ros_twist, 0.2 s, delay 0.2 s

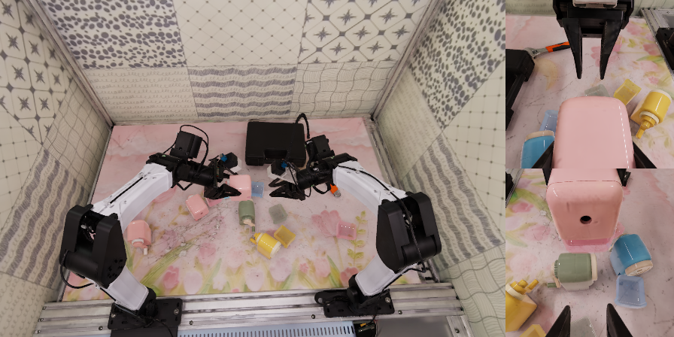R 307 -80 157, 2 82 -58, 100 -3 0, 30. L 309 35 194, -1 -84 -54, -100 0 3, 54. Camera -100 9 906, 55 -3 -84, -5 -100 0

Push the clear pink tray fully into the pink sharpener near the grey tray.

right_twist: {linear: {x: -0.003, y: 0.000, z: -0.001}, angular: {x: 0.00, y: 0.00, z: 0.00}}
right_gripper: {position: 0.030}
left_twist: {linear: {x: 0.000, y: 0.000, z: 0.000}, angular: {x: 0.00, y: 0.00, z: 0.00}}
left_gripper: {position: 0.036}
